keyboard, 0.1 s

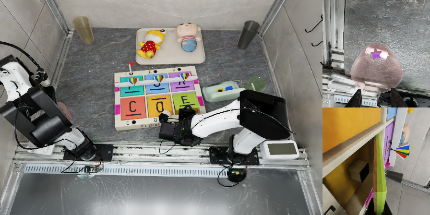R 121 759 385, 15 39 91, -7 -91 40, 8. L -447 706 364, 1 100 0, 98 -1 21, 34. Camera 840, 0 89 45, 100 -1 0

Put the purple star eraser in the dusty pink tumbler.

R> x8
